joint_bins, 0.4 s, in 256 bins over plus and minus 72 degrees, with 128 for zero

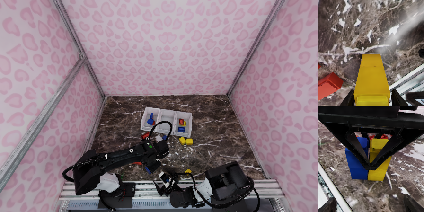R joints 102 108 26 51 53 20, 59 58 39, 67 66 -33, 72 -69 8, 89. L joints -61 80 52 -61 0 -15, 110 110 68, 0 -1 -100, -71 -70 1, 47. Camera -116 58 889, 64 1 -77, -1 -100 -1

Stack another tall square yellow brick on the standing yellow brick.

126 140 130 141 126 126 255 129 129 129 127 128 129 55
